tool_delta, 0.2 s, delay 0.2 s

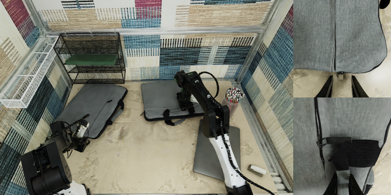R 189 830 607, 1 100 1, 17 1 -99, 18. L -344 852 419, 21 85 49, 93 -2 -36, 32. Camera 876, -2 77 64, 100 3 0

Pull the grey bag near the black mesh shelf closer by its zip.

R510496495502500514482 L505495498502501501501
